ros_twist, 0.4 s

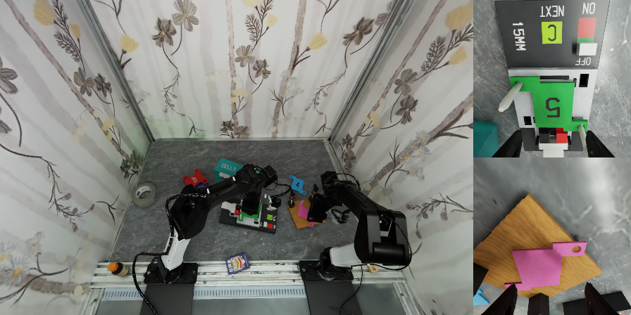R 226 -300 56, 3 18 -98, -88 48 6, 67. L 237 -18 113, 0 -2 -100, -98 22 0, 65. Camera -130 52 908, 63 -1 -78, -2 -100 0

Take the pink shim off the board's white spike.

right_twist: {linear: {x: -0.004, y: -0.003, z: -0.002}, angular: {x: -0.02, y: 0.02, z: 0.00}}
right_gripper: {position: 0.068}
left_twist: {linear: {x: 0.000, y: 0.000, z: 0.000}, angular: {x: 0.00, y: 0.00, z: 0.00}}
left_gripper: {position: 0.064}
